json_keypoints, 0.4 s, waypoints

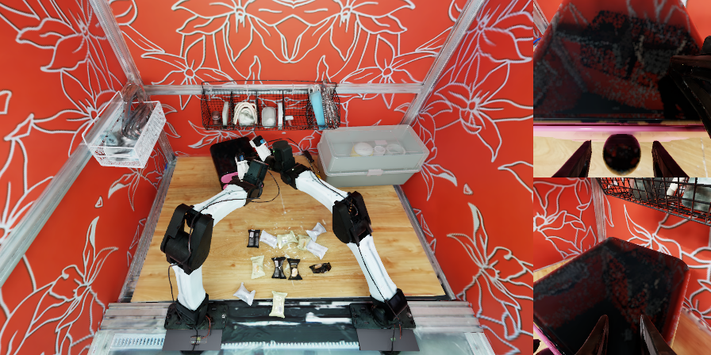R 550 137 200, 58 77 -27, 80 -60 1, 31. L 476 169 153, 77 28 -58, 35 -94 1, 52. Camera -122 69 874, 64 0 -77, 0 -100 -1
{"right": {"points": [480.8, 45.2, 233.0, 529.6, 152.8, 200.1, 570.9, 122.0, 200.6]}, "left": {"points": [383.6, 135.4, 222.6, 488.2, 135.6, 153.7, 463.2, 202.8, 153.3]}}

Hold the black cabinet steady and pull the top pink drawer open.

{"right": {"points": [478.9, 43.6, 210.4, 526.2, 149.5, 170.7, 566.3, 119.4, 170.0]}, "left": {"points": [387.1, 136.2, 223.6, 489.6, 142.2, 154.8, 469.1, 197.6, 154.4]}}
